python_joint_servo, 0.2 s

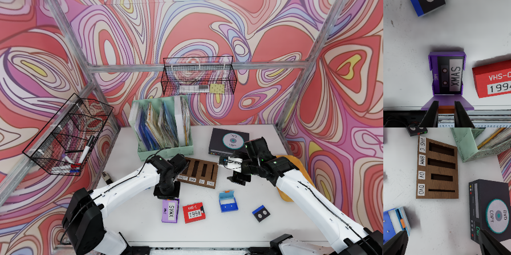R joints 21 72 62 -45 -14 -57, 290 -145 199, 44 45 -78, 90 -22 38, 82. L joints -41 90 70 -72 0 -37, 199 128 113, -2 2 -100, -7 -100 -2, 20. Camera -89 3 843, 70 3 -71, 1 -100 -3
right.servo_j([0.369, 1.255, 1.088, -0.791, -0.250, -0.993])
right.gripper.move(0.082)
left.servo_j([-0.720, 1.577, 1.225, -1.254, 0.005, -0.650])
left.gripper.move(0.020)

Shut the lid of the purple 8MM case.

left.servo_j([-0.656, 1.722, 1.287, -1.283, 0.095, -0.536])
left.gripper.move(0.019)
